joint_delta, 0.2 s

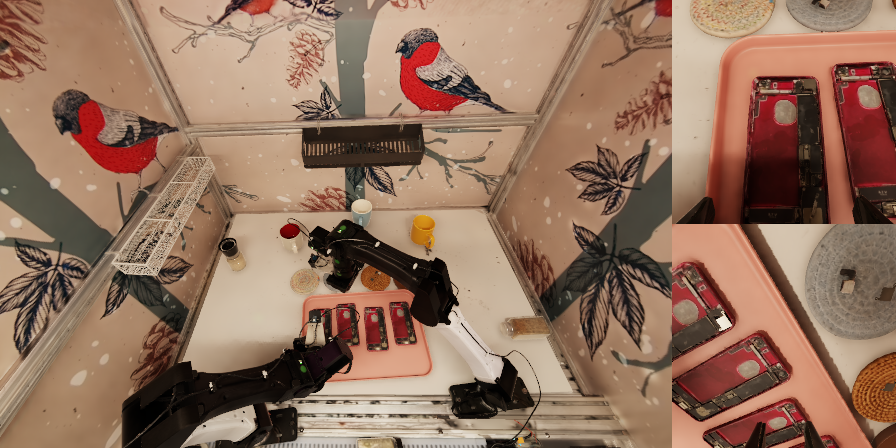R joints 47 141 140 -90 1 -8, 318 39 105, -1 -1 -100, 83 -56 0, 21. L joints -67 68 23 -18 -38 -52, 185 132 54, 69 -7 -72, -10 -99 -1, 78. Camera -104 80 863, 67 -4 -74, -11 -99 -4

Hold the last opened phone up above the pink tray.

R500500499501500500501 L500499500500500500501
